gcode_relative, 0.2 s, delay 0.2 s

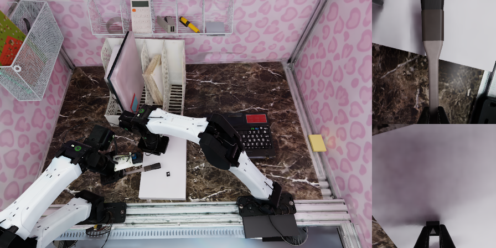R 209 88 61, -3 -2 -100, -28 -96 3, 12. L 121 205 91, 4 -29 -95, -98 -19 2, 10. Camera -137 -27 875, 50 0 -87, -4 -100 -2

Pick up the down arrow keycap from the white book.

T1 G91 G1 X-8.8 Y-18.8 Z9.9 A5.9 B-0.5 C6.0 S5.8
T2 G91 G1 X1.2 Y-2.4 Z-0.2 A0.1 B0.1 C0.1 S0.0
